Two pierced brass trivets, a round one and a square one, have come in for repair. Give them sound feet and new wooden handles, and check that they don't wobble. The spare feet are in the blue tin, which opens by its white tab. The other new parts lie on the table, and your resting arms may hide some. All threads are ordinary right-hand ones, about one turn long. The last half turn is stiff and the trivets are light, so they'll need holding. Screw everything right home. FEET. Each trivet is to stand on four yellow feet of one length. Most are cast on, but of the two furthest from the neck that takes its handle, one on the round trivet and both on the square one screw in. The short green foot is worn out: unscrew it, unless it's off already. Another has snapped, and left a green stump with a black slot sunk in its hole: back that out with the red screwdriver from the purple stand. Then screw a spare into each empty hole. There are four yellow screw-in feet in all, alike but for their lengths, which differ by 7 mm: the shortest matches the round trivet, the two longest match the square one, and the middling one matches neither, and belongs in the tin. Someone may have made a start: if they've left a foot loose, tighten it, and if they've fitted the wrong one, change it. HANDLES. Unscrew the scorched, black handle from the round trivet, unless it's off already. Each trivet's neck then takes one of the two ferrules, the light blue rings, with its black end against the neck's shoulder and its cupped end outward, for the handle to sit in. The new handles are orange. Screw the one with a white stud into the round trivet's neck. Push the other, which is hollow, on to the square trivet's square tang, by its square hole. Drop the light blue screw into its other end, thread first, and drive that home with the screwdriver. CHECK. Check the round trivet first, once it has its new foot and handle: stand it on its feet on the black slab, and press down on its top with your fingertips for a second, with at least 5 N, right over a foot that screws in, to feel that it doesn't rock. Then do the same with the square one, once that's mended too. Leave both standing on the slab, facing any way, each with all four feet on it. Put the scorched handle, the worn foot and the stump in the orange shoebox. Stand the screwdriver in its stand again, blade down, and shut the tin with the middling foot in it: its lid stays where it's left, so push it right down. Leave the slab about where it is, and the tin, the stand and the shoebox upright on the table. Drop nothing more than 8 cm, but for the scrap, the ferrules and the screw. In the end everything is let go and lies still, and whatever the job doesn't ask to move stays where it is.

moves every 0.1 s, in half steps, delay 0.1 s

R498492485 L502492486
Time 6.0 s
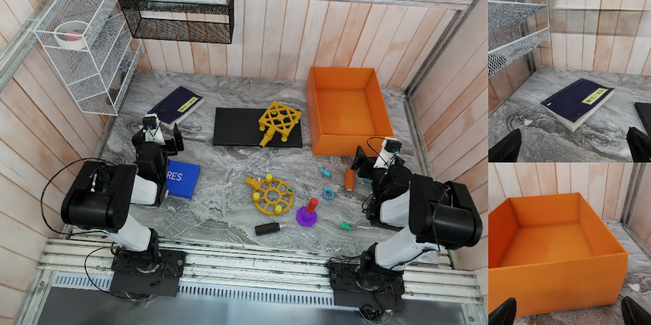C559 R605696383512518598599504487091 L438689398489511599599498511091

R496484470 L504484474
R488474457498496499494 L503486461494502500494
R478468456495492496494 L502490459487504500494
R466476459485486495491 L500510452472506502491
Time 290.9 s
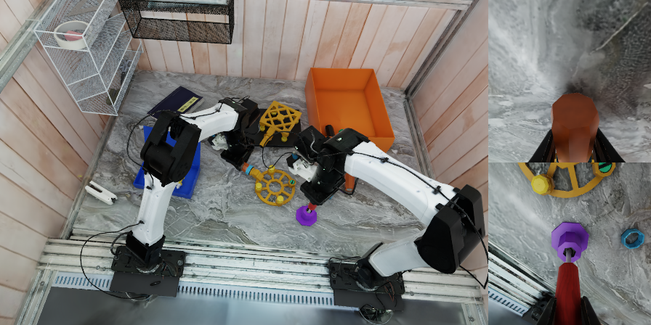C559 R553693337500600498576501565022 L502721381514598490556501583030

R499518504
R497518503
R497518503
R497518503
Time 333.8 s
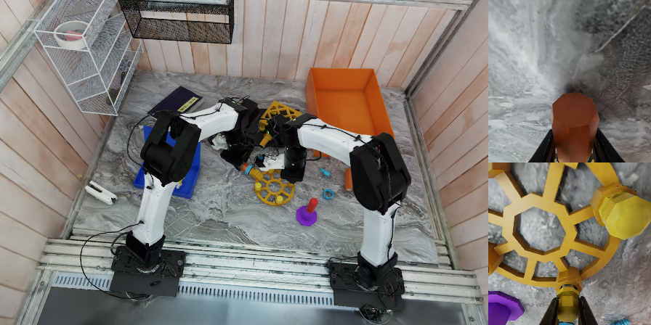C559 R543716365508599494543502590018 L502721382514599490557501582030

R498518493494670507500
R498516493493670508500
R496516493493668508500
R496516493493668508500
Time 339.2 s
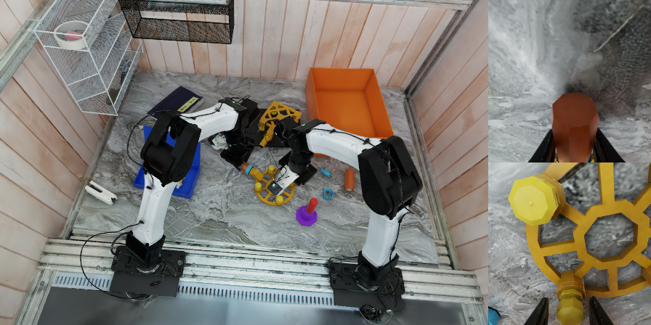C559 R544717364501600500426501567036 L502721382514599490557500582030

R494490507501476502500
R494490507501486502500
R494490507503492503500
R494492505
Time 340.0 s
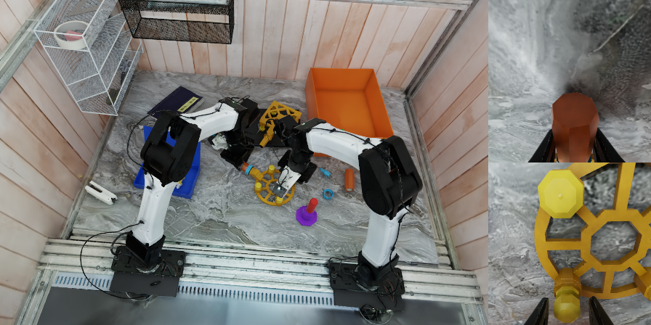C559 R543717365500600501419500559036 L502721382514599490557500582030

R498496501
R498496501
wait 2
R497496495
R497494491
R498494491502502501495
R498494491502502501495
R502494494502502501493
R504498495500502500493
R504498495500502500493
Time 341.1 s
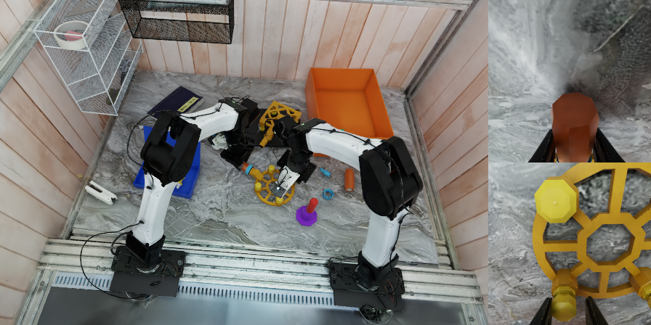C559 R543716365500600502419499559027 L502721382514599490557500582030

R504498493500502500493
R504498495500500500493
R504500495500500500493
R501500498500500500493
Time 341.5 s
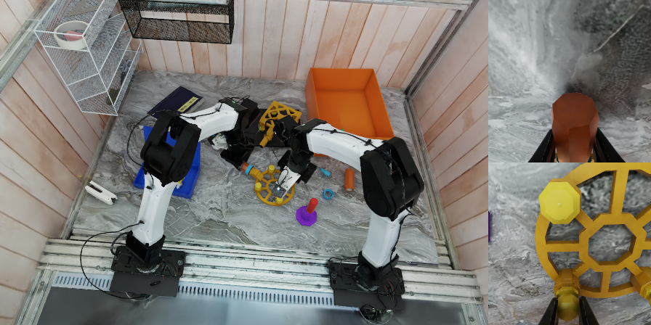C559 R543716364500600502419499559019 L502721382514598490557500582030

R501502498500500500495
R501502498500500500495
R501502498499550502506
R501502498498600501500
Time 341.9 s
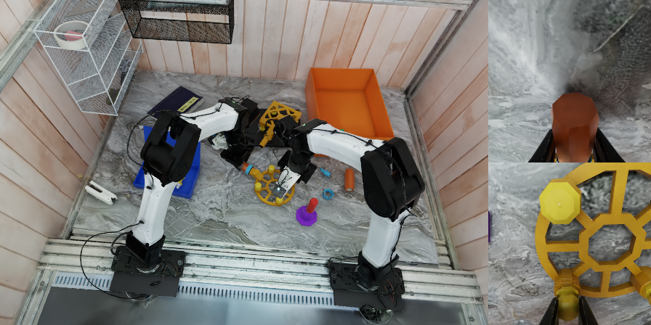C559 R543716364500600502422498563018 L502721382514598490557500582030

R501504498497640503500
R501504498497662503500
R501504498497672503500
R501504498497678503500
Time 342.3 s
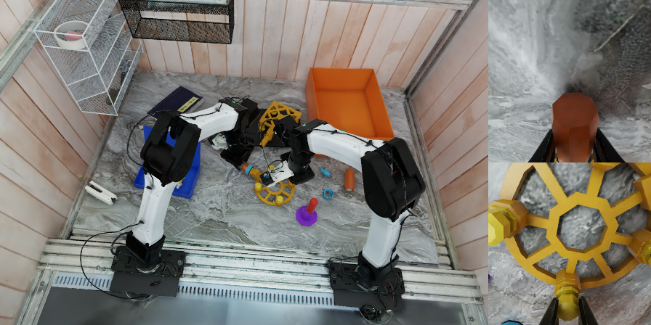C559 R543716364500600502481498598018 L502721382514598490557501582030

R501506498496680505500
R501506498496682505500
R501506498496682505500
R501504498496684505500
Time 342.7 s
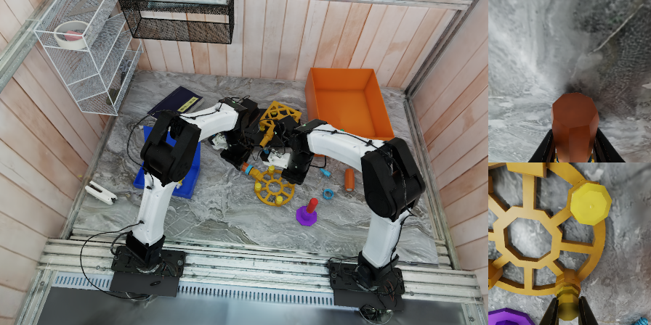C559 R543716365500600502562499578018 L502721382514598490557501582030

R501504498496684505500
R501504498496682505500
R500504500496682505500
R500504500496684505500
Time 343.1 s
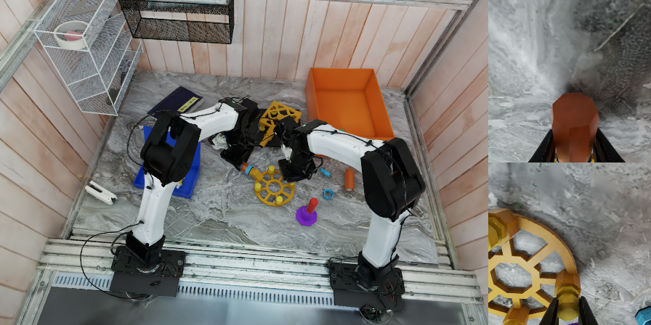C559 R543716365500600501600500503018 L502721382514598490558501582030

R500504500497686503500
R500504500497686503500
R499504502497636503500
R498504501498584501500
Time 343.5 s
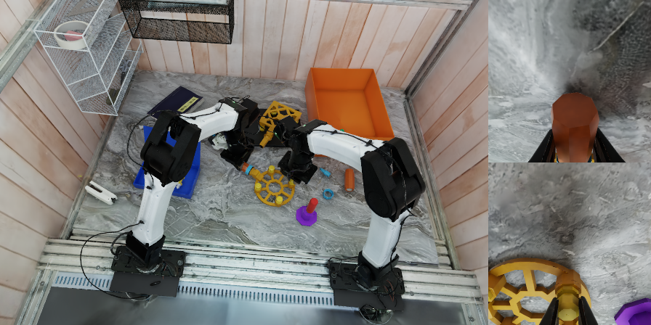C559 R543716365500600501570501428018 L502721381514598489558501582030

R498504501498544501500
R498504501498524499500
R498504501498514499500
R498504501498508499500
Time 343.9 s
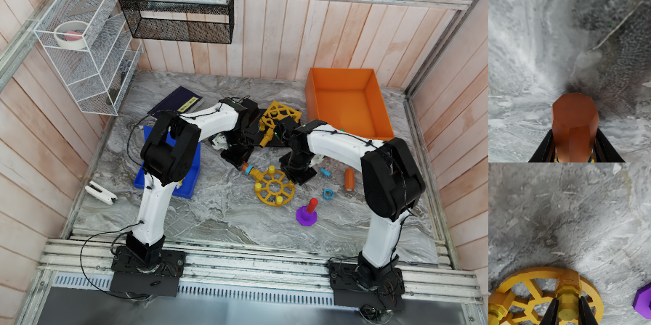C559 R543716365500600501556501417018 L502721382514598490558500582030

R498504501
R498504501
R498504501
hold
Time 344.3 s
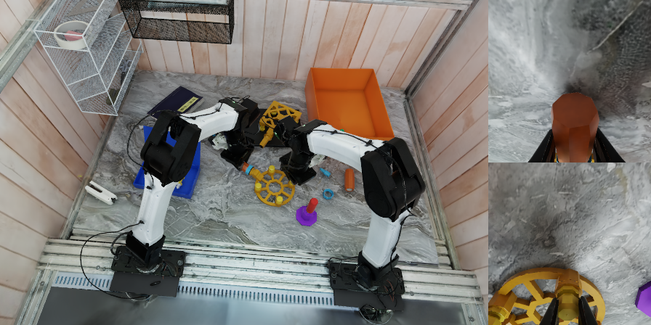C559 R543716365500600501554501416018 L502721382514598490558500582030

hold
hold
R500502500499542502500
R500502500499588502500
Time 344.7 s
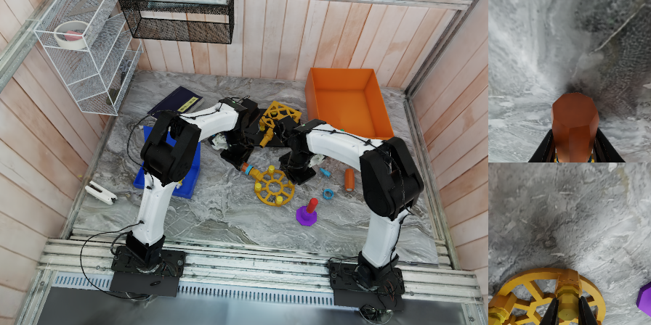C559 R543716365500600501551501414018 L502721381514598490557501582030

R500502500499582502500
R500502500499556502500
R500500500499530502500
R500500500500516500500
